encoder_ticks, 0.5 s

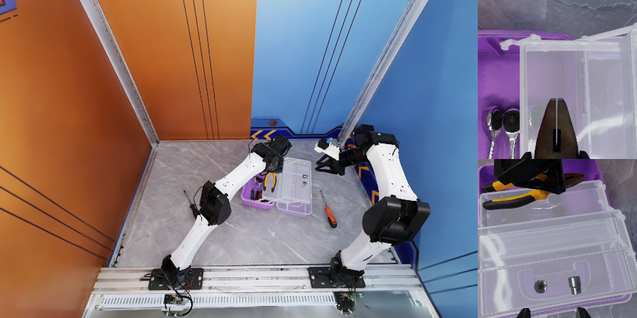R joints -12 98 101 -82 -42 -75, 351 -263 252, 27 62 -73, 92 -39 1, 30. L joints -46 142 147 -66 -9 -30, 425 -94 150, 46 -22 -86, -25 -96 11, 30. Camera -142 63 873, 65 0 -76, -1 -100 -1
1917,3167,3194,1113,1573,1197,30,1523,3661,3723,1296,1942,1704,30

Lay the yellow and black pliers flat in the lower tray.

1917,3167,3194,1113,1573,1197,30,1518,3692,3704,1317,1967,1679,0
